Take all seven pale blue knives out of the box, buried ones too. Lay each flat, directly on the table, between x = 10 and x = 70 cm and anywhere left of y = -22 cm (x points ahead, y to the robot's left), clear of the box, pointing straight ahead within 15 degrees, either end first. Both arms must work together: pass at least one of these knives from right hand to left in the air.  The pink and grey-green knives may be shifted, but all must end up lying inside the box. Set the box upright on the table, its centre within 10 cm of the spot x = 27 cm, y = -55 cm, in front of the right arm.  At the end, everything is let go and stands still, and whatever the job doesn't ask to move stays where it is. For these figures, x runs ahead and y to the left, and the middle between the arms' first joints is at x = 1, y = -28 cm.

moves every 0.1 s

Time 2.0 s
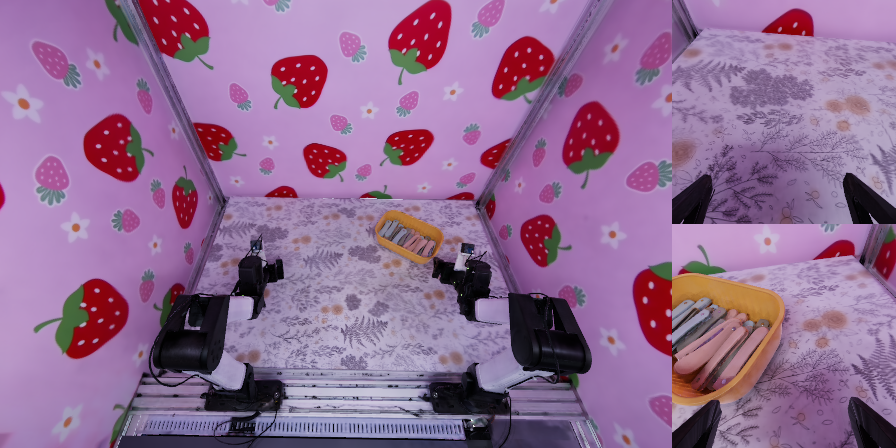C551 R601704378506544589599509489092 L439706380495544589600499506092

R499494502494503502460
R498489505489506503460
R498481509484509505460
R497475512482511506479
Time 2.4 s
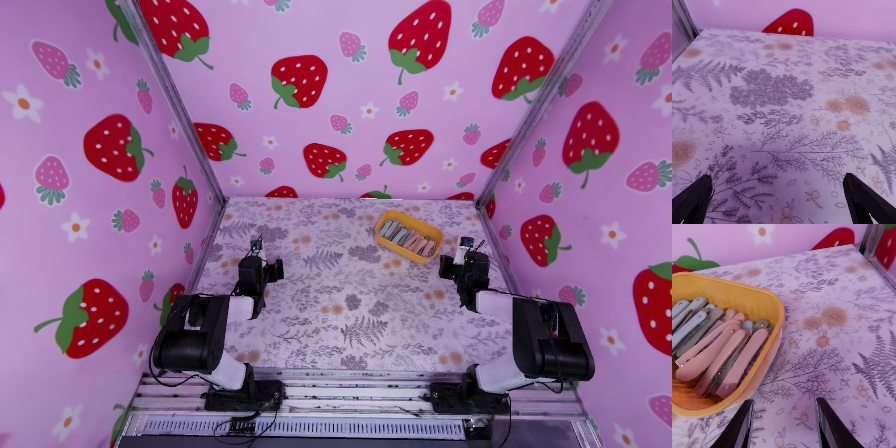C551 R600701382508552585598510484038 L439706380495544589600499506092

R497484507478512507488
R498495500474513507500
R498503496471514507500
R497508496470514507500
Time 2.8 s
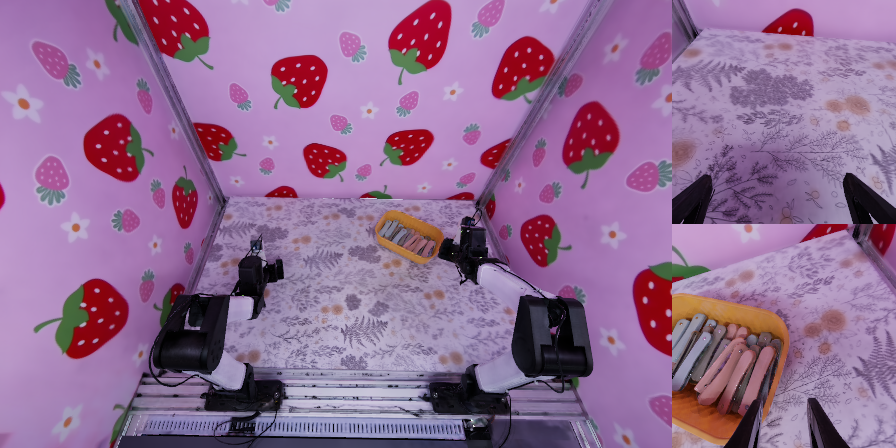C551 R599693388512567573595513472032 L439706380495544589600499506092

R497511495469514507500
R497510494470514507500
R498509490477510504500
R498508489479509504500
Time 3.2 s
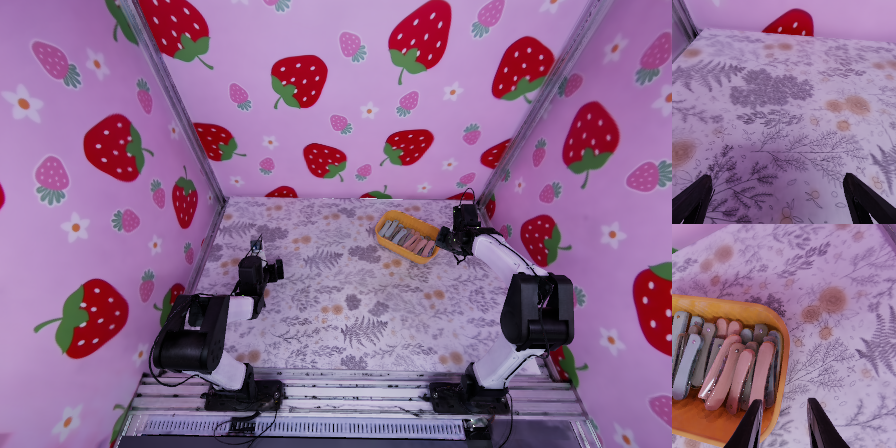C551 R599694391514583554590512459032 L439706380495544589600499506092

R497507489481508503500
R496504496482509503500
R497502496487507502500
R497502494486506502500
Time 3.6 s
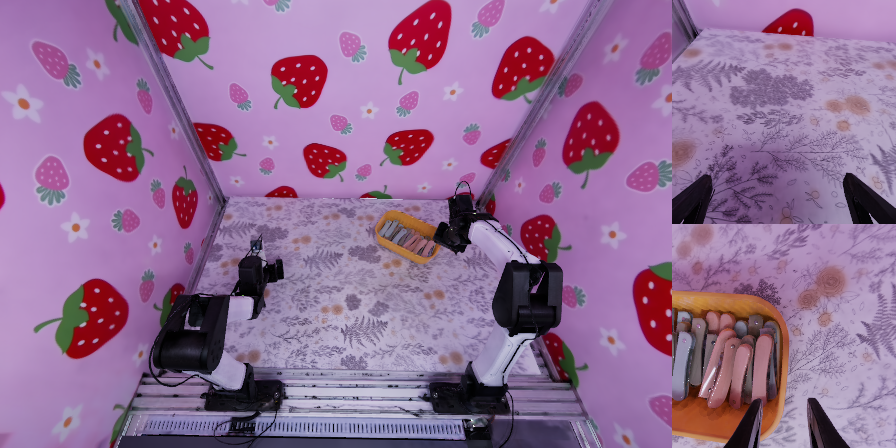C551 R598695392513590542587509452032 L439706380495544589600499506092

R497503494485507502500
R496501499484507503500
R497502496487506502500
R497503490490503501500
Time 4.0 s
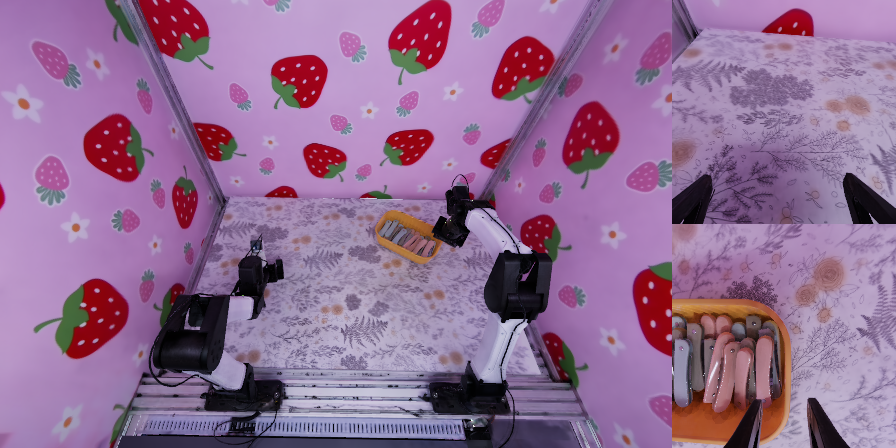C551 R598695394513594532584507446032 L439706380495544589600499506092

R497503486493502500500
R497502490495501500500
R497501493496501500500
R497500494497500500500
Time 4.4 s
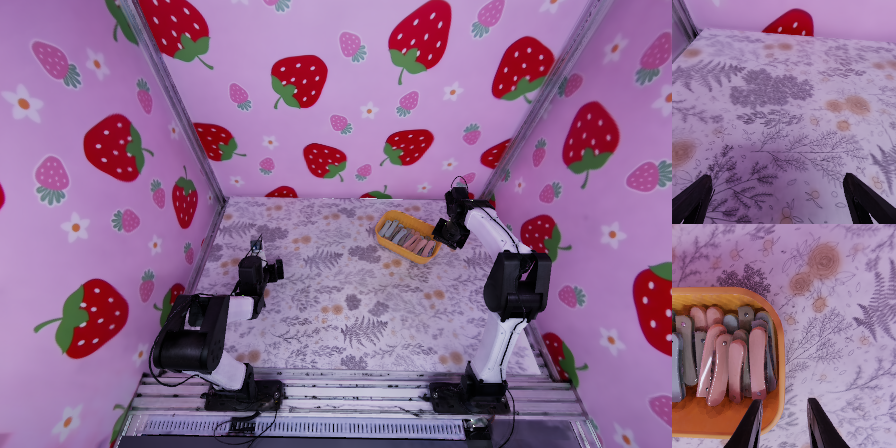C551 R597696392513595528583505445032 L439706380495544589600499506092

R498499496
hold
hold
R500499502
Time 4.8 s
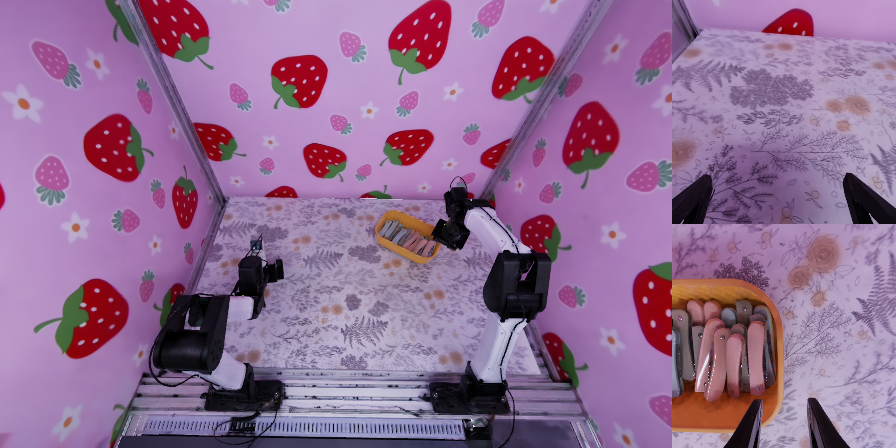C551 R597696391513595527583504445032 L439706380495544589600499506092

hold
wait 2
R501511507
R502521512
R502520513
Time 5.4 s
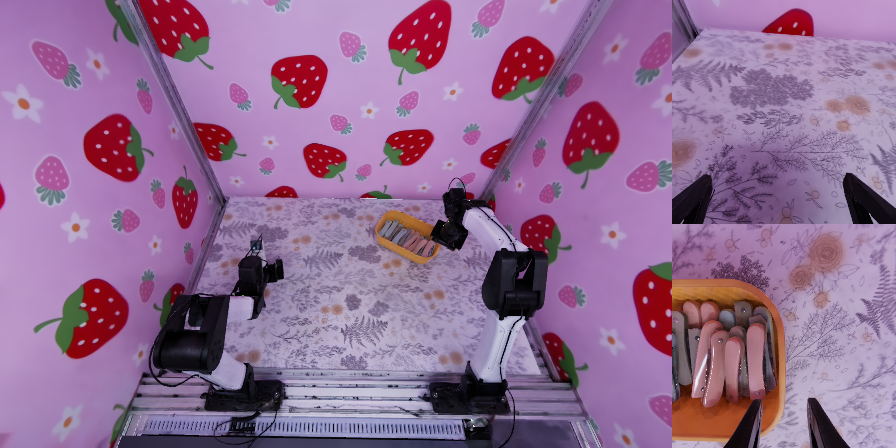C551 R597700392513596525583503445032 L439706380495544589600499506092

R502521511
R503517509
R503517508
R503520504
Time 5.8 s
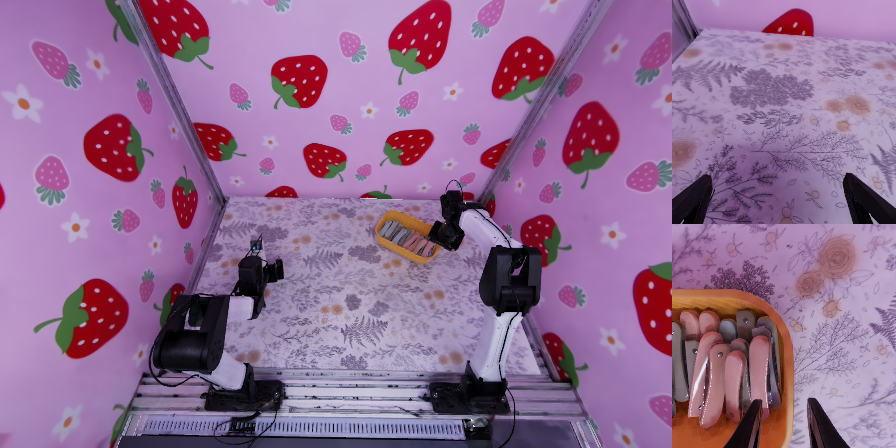C551 R597704395513595528583504445032 L439706380495544589600499506092

R503521501
R503519499
R503516499
R503516499
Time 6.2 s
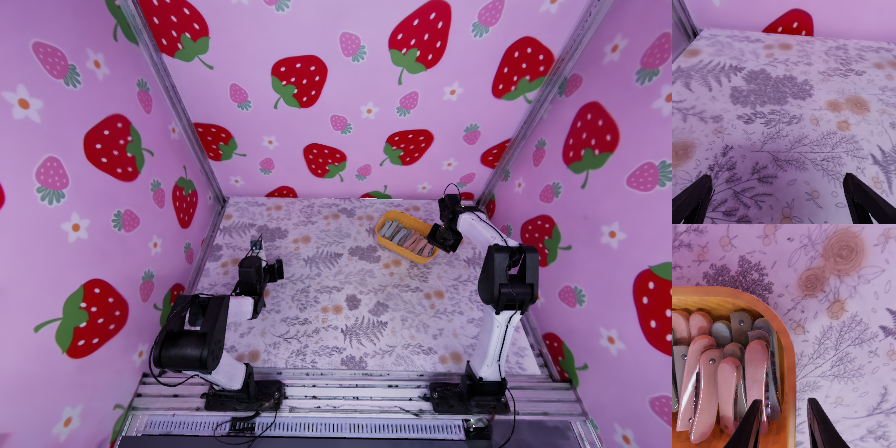C551 R597707396513595528583504445032 L439706380495544589600499506092

R504516499
R503517498
R503515497
R503512497
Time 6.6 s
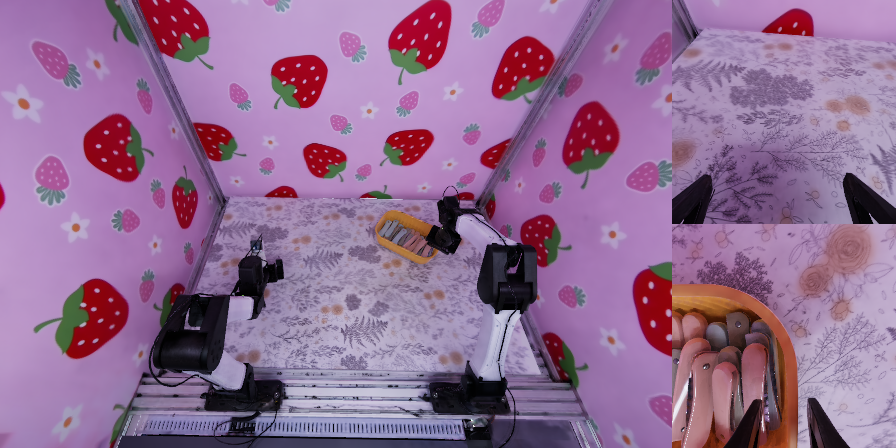C551 R597710396513595528583505445032 L439706380495544589600499506092

R504509497
R504508497
R503508497
R503506497
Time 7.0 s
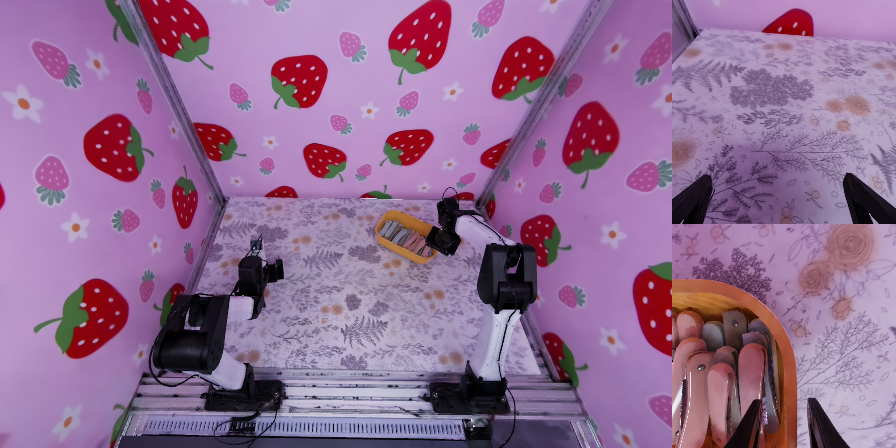C551 R597711395513595527583504445032 L439706380495544589600499506092

R502504498499499500468
R501502499500499500468
R501501499500499500488
R501501499499499499495
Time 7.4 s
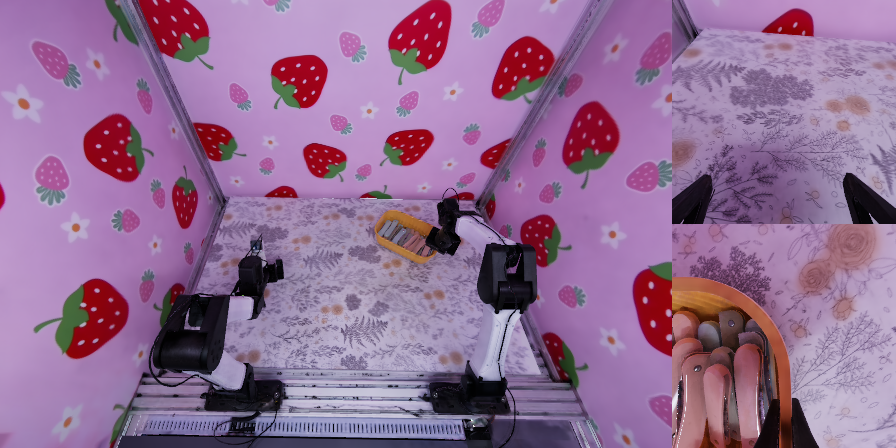C551 R597712395513595528583505445006 L439706380495544589600499506092

R501501499499499499495
R501501499499499499495
R500501499
R500501499
R501500499
R501501498
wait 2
R501501498
R502501498
R502501498
R502500499
R501500499
R505501485500495500495
R510501471500490500495
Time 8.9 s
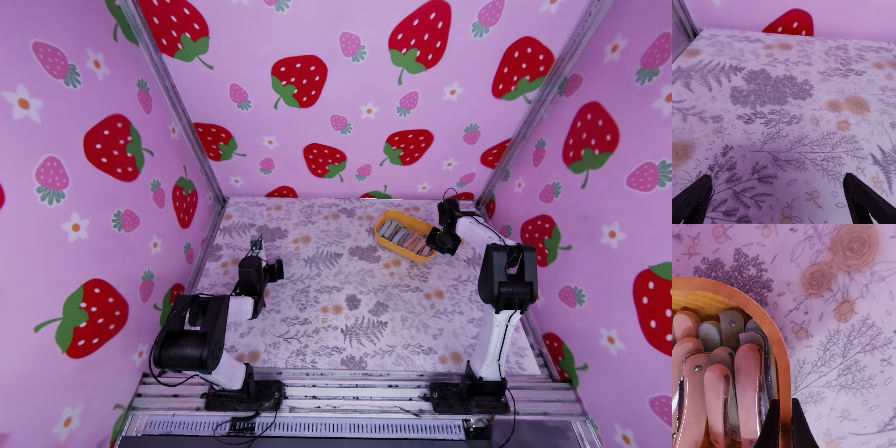C551 R597712395512595530585506448006 L439706380495544589600499506092

R509501471499490500495
R510502461496488500495
R509501459497485500495
R508501459497486500495
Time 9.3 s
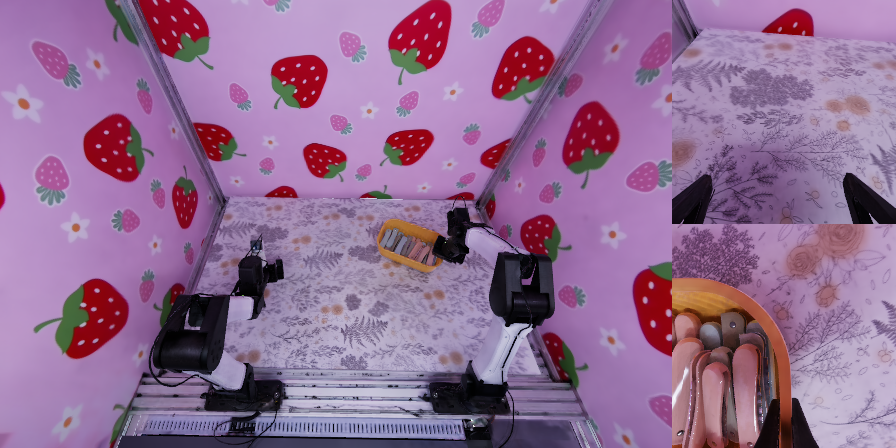C551 R600712386509594533590506457006 L439706380495544589600499506092

R508502454496484500495
R507501454497482500495
R505501457496484500495
R505502454496482500495
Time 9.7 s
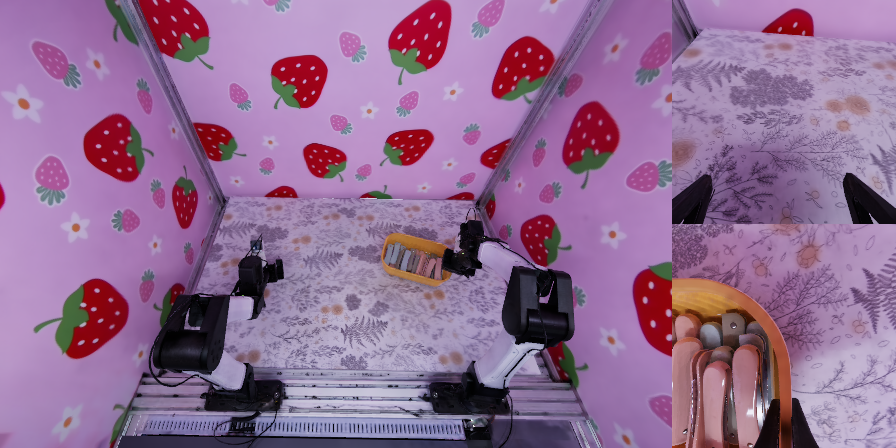C551 R603712375505594534595506470006 L439706380495544589600499506092

R505502453496481500495
R503502455496483500495
R504502453496482500495
R504502452496480500495
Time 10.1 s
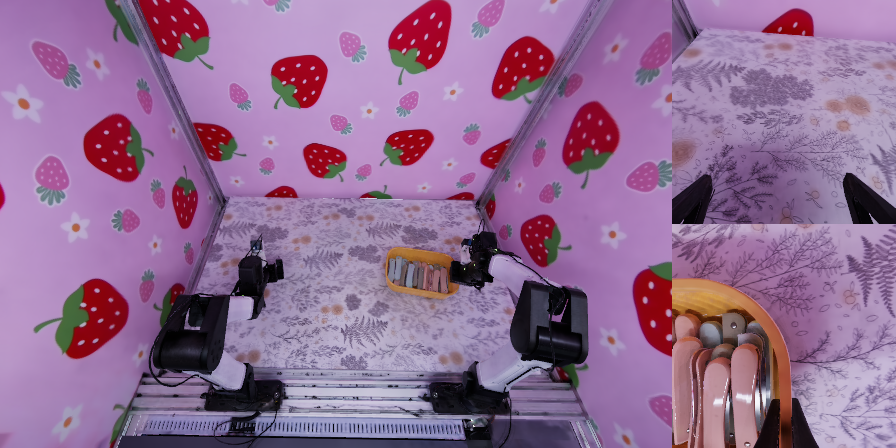C551 R606712365500594534598506484006 L439706380495544589600499506092

R502502458496483500495
R501502458496483500495
R499502459497483500495
R498502464496486500495
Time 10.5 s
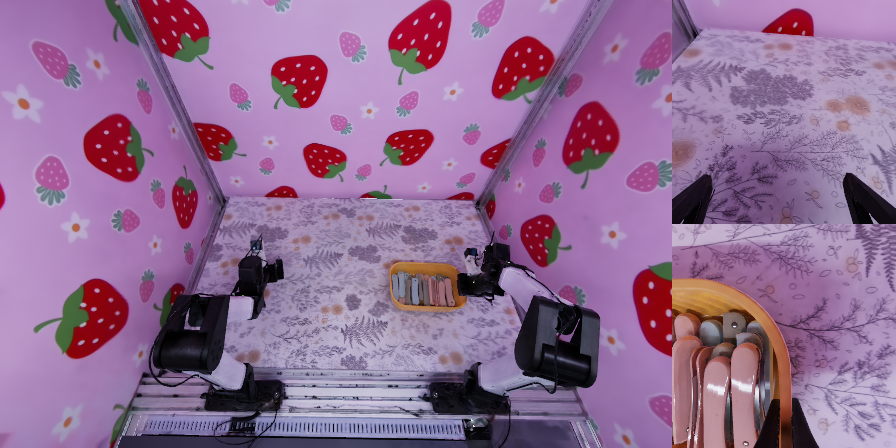C551 R607712355496594534600506497006 L439706380495544589600499506092

R497501473496490500495
R495501484496493500495
R496501486496496500495
R496501487496497500522
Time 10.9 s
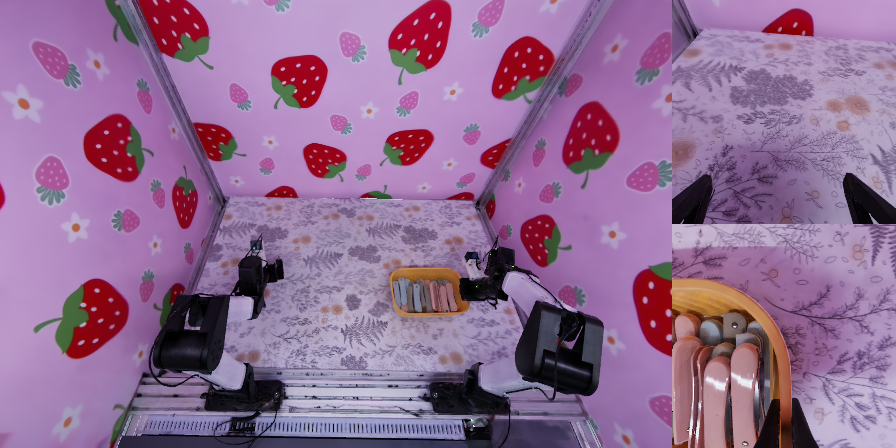C551 R608712353494594533600505502008 L439706380495544589600499506092

R496501487496497500522
R496500489497499501517
R496494503503502503500
R498490512507503502500
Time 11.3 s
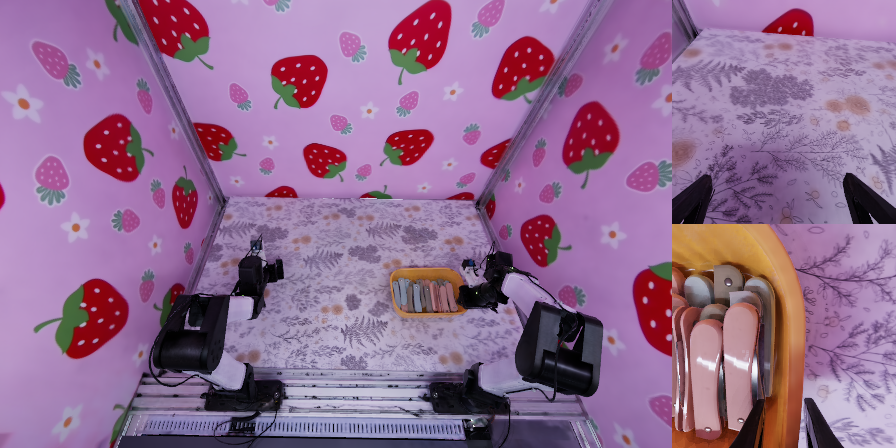C551 R607714346495597524600504506027 L439706380495544589600499506092

R499491513507503502500
R498493512506503503500
R498496510505502503500
R499483508504501502500
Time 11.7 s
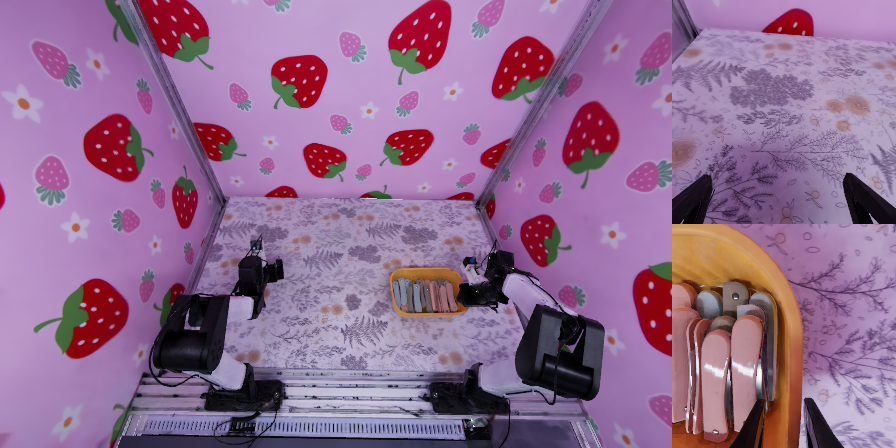C551 R606713348494596528600505504027 L439706380495544589600499506092

R500469506
R487465504
R473468502
R468482495
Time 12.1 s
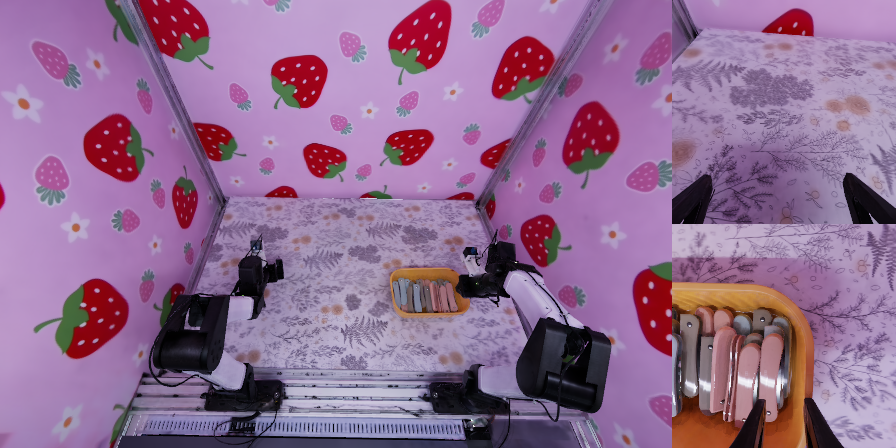C551 R601703351492594534600506506027 L439706380495544589600499506092

R466494492495502499500
R467500494495504498500
R466501496497504497500
R466501497498504497500
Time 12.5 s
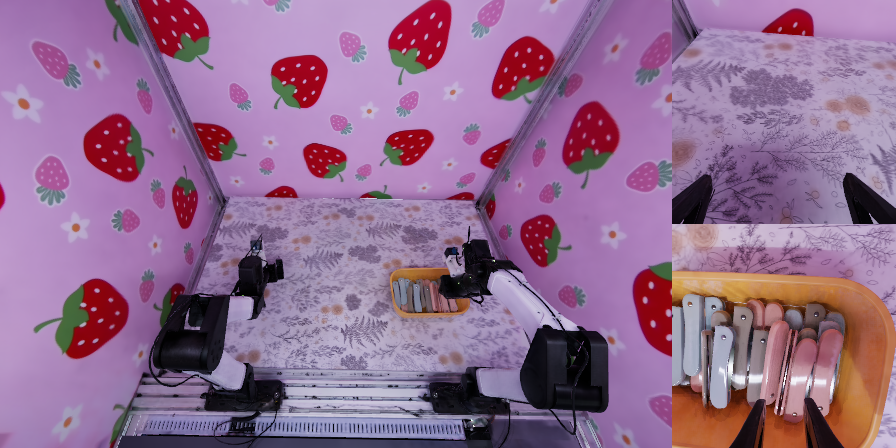C551 R588702350491595530599507508027 L439706380495544589600499506092

R466502498499505497500
R468503499499505497500
R467504501500506497500
R469505503500506496500
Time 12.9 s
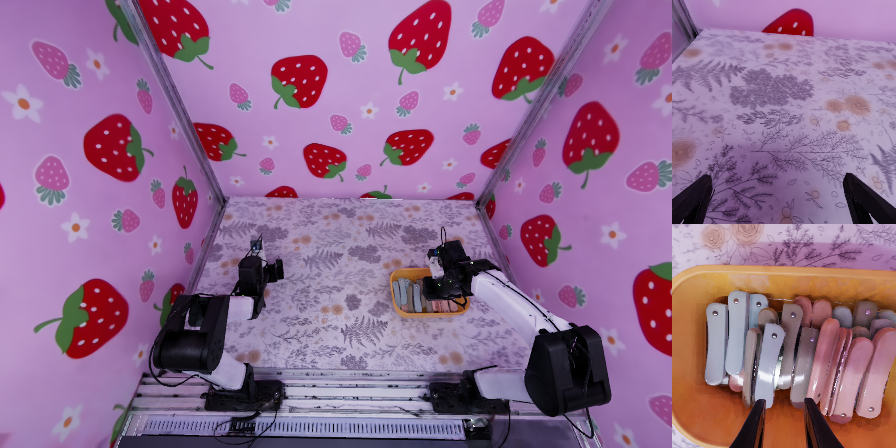C551 R574703348491595529599507509027 L439706380495544589600499506092

R472505505500506496500
R480503507501506496500
R485500509502505497500
R488499509502504497500
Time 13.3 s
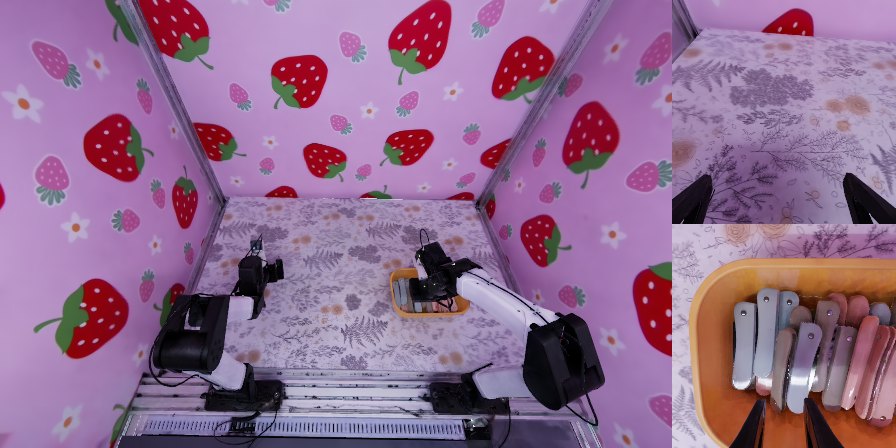C551 R566704348492596528600506506027 L439706380495544589600499506092

R488500509502503497500
R490501508502503496500
R492501508502502496500
R494501508502502496500
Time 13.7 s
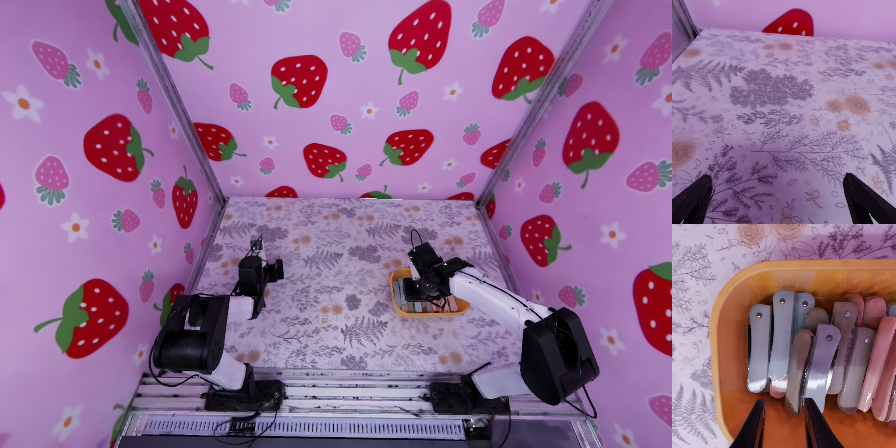C551 R562704348493596528600506505027 L439706380495544589600499506092

R494500508502502496500
R493500508502501497500
R495500507502501497500
R498501507501501497500
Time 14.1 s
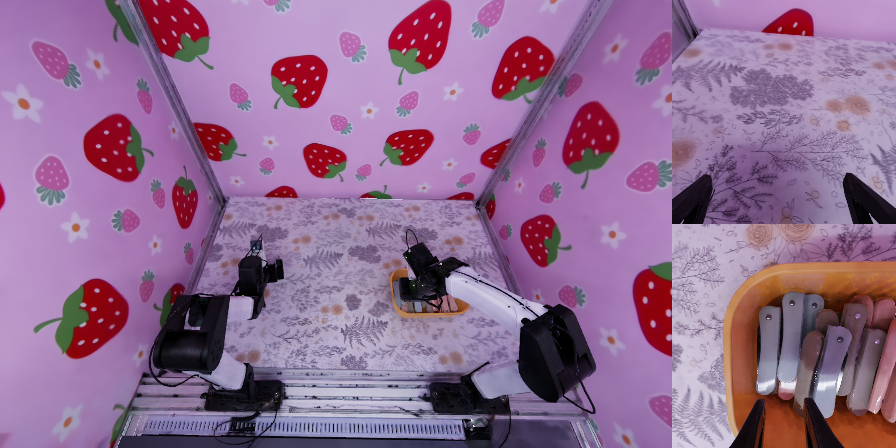C551 R559704348493596529600506505027 L439706380495544589600499506092

R500501507501501496500
R501501507501501496500
R501500507502500496500
R502500506502500496500
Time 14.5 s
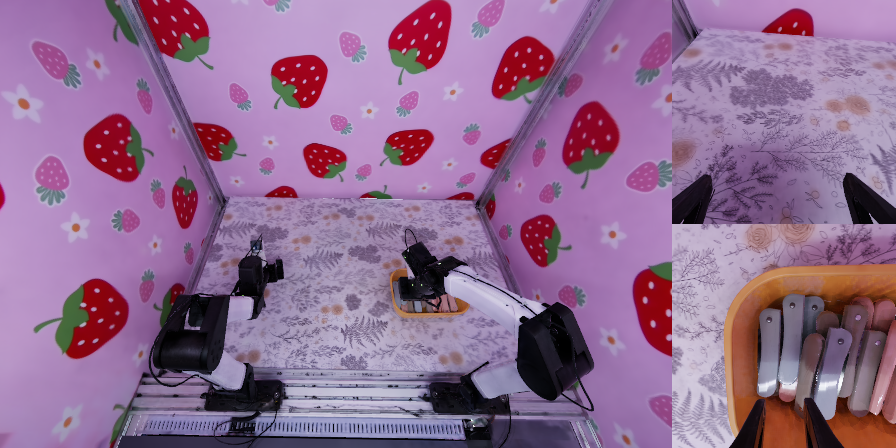C551 R559704349494596529600505504027 L439706380495544589600499506092

R502500505501500497500
R501501504
R501500502
hold
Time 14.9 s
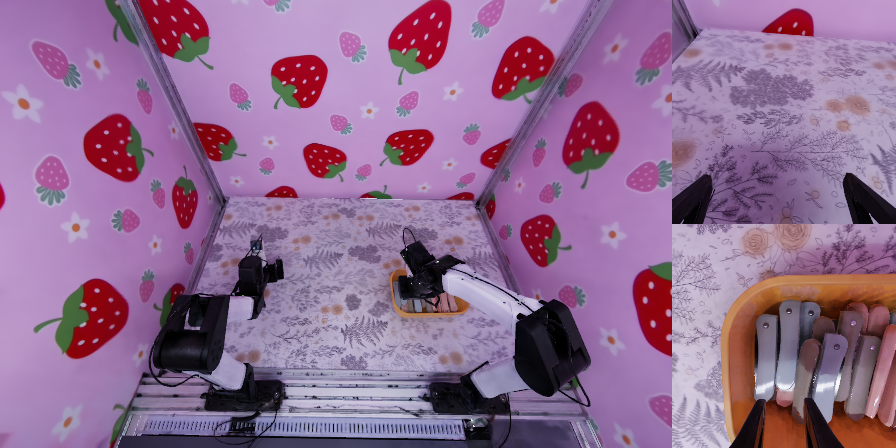C551 R560705350496595530600503503027 L439706380495544589600499506092

hold
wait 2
R500505511
R500510522498500502500
R500515532497500503500
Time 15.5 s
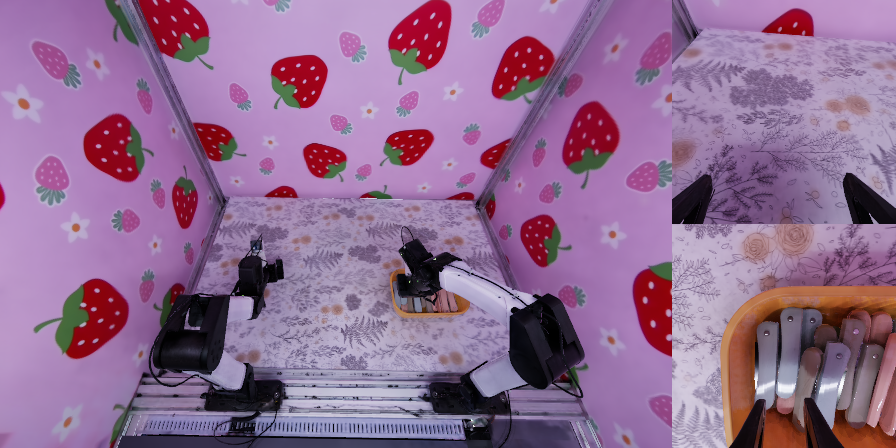C551 R559706353497596528600502504027 L439706380495544589600499506092

R501516537497500504500
R499516536497499505500
R498514532498498505500
R497510522499498505500
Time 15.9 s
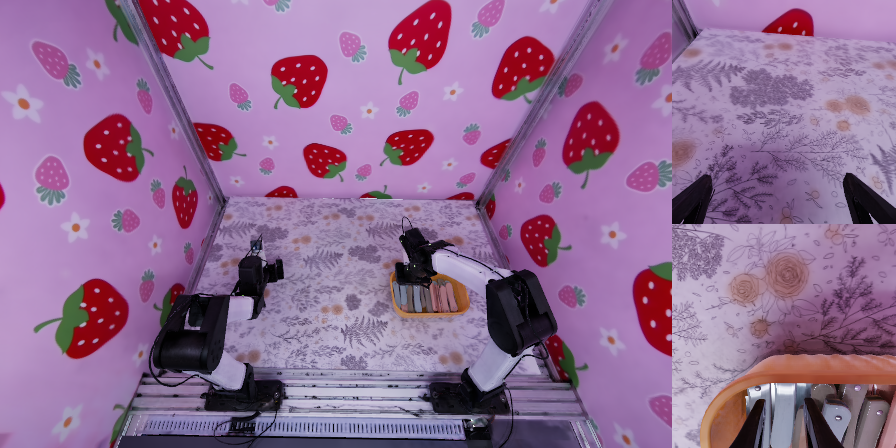C551 R560712365495597526600504502027 L439706380495545589600499506092

R498512512499498504500
R498515507499498503500
R499513504499499503500
R500514503
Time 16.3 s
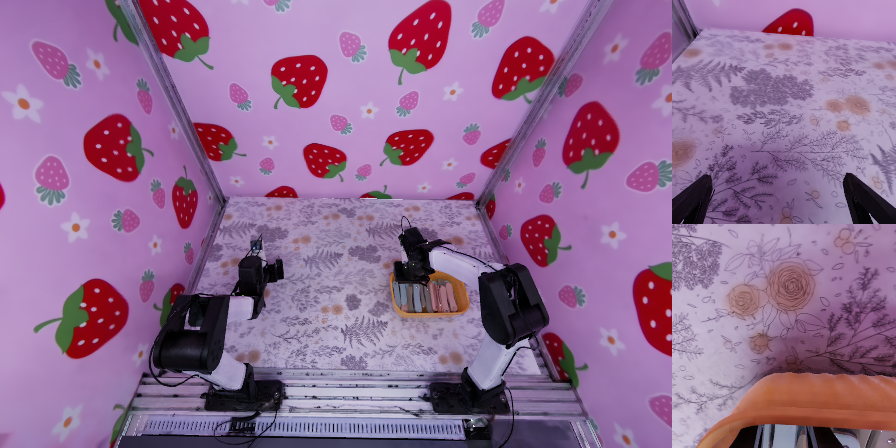C551 R560715367494597525600506503027 L439706380495545589600499506092

R500513502
R500515501
R500514500
R500512498
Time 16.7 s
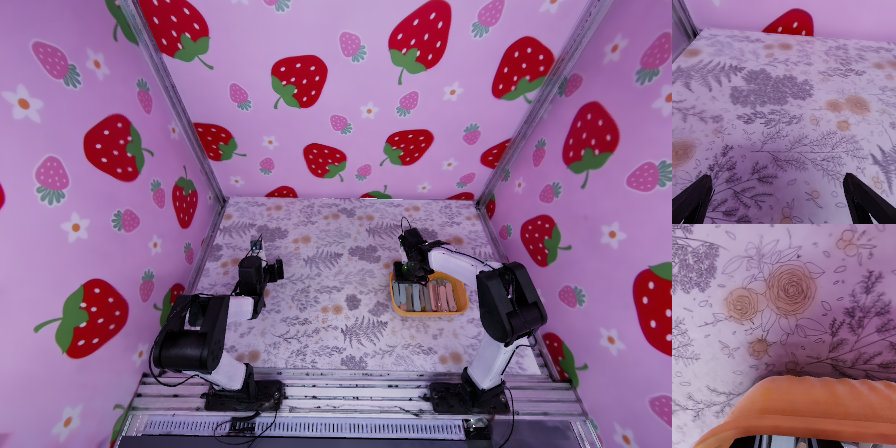C551 R560716368493596525600506503027 L439706380495545589600499506092

R502510498499502501500
R504509498499505501500
R506509498499508500500
R507510498499510500500
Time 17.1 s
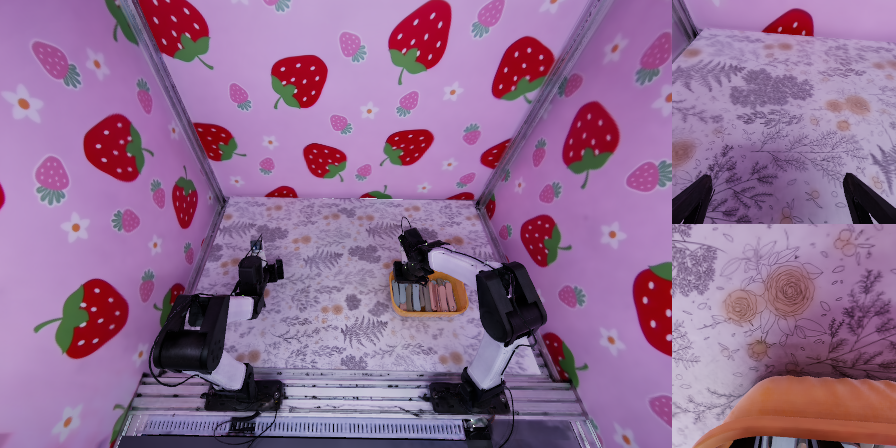C551 R560716368494596526600506501027 L439706380495545589600499506092

R507510498499508500500
R507509497499506500500
R505512496498504500500
R504515495498503500500
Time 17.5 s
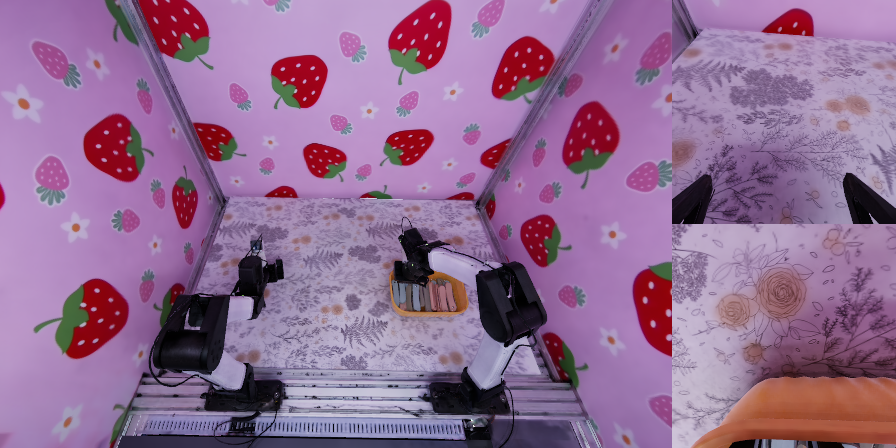C551 R560717368495596526600506497027 L439706380495545589600499506092

R504515495498502500500
R503514495
R504512495
R503511495
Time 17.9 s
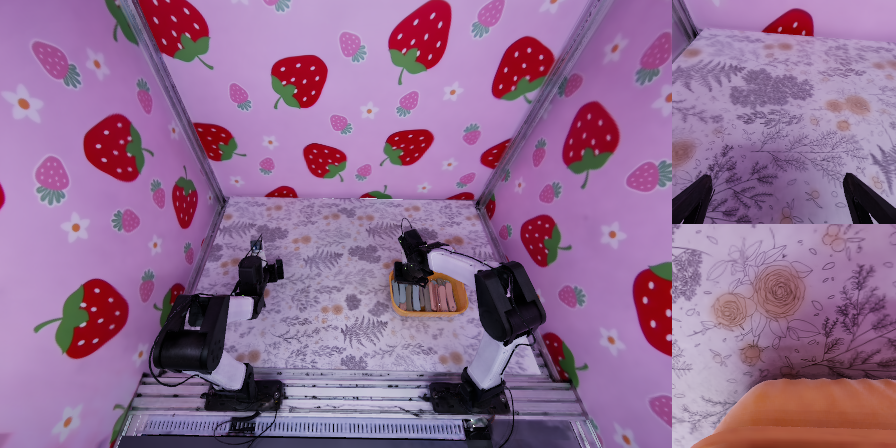C551 R561718368495596526600506496027 L439706380495545589600499506092

R504511496
R504511495
R503510495
R502508495
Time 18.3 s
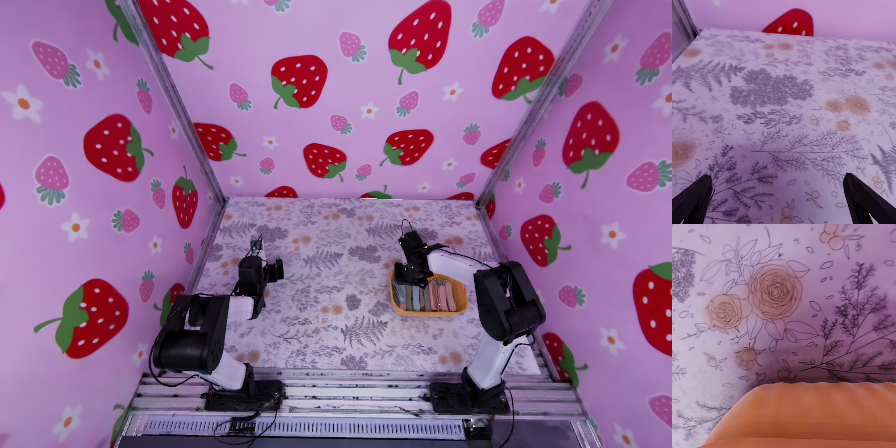C551 R561719368495596527600506495027 L439706380495545589600499506092

R501505495
R502505495
R502505495
R502505495
R502504495
R502504495
R502504495
R502504495
R502504495
R502504495
R502504495498501499473
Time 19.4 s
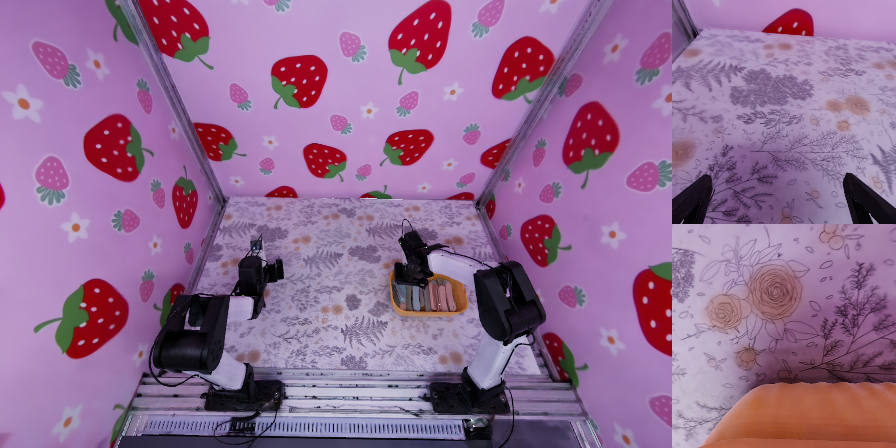C551 R561719368495596527600507495024 L439706380495545589600499506092

R502504496498501499473
R502504495498500499479
R502504495498500499479
R502504495498500499479
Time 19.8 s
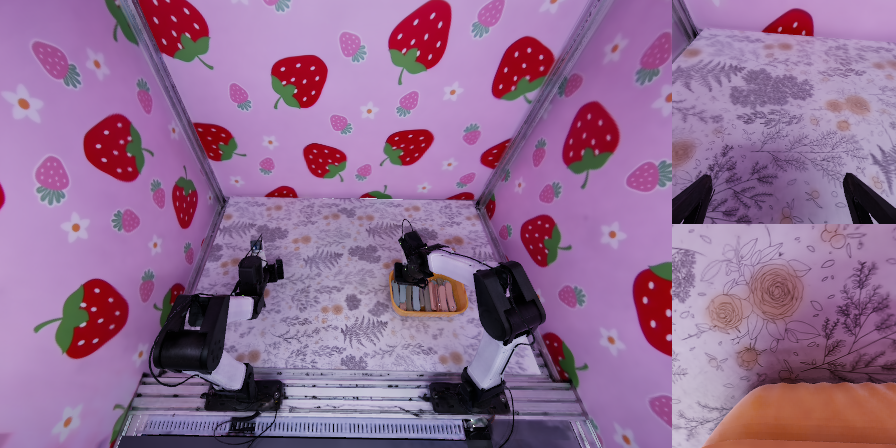C551 R561719368494596527600507495021 L439706380495545589600499506092

R502504495
R502504495
R502494494
R502485492
R502468485
R502452479
R502440477
R500432481503500500490
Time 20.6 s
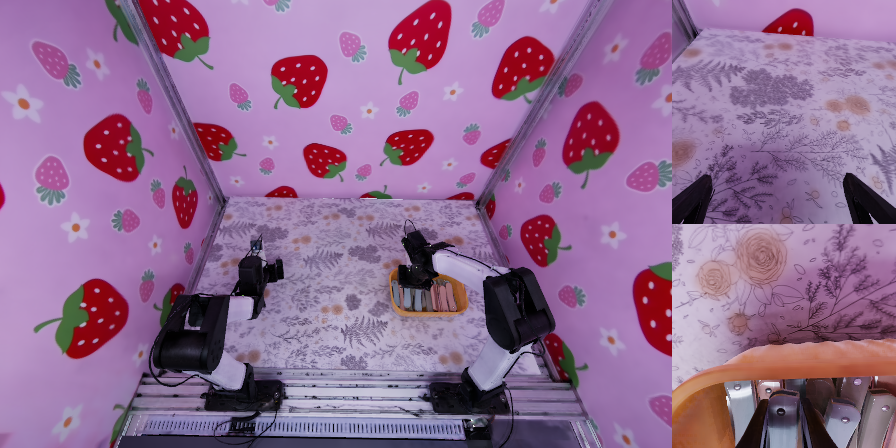C551 R563713361496598521600505493021 L439706380495545589600499506092

R497444491505499501490
R496460497505499501490
R497473500504499500490
R497476503505499500490
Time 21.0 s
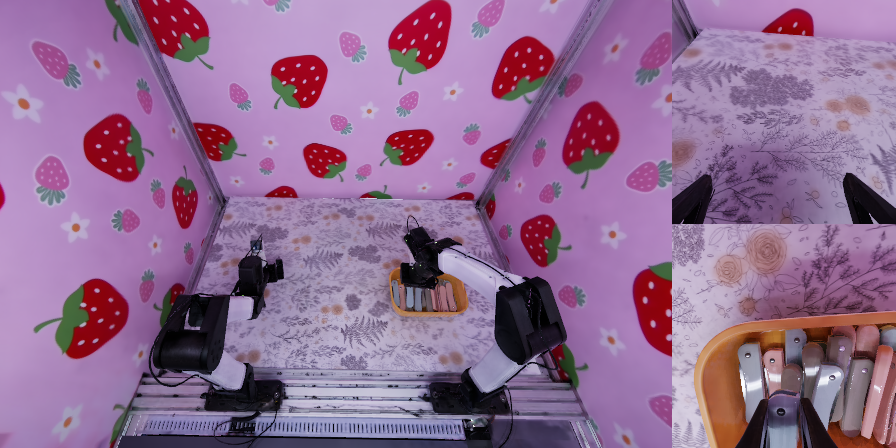C551 R563707358497598520600505492021 L439706380495545589600499506092

R495476506506498501490
R495475508507498501490
R495477508507499501490
R497482506506499501490
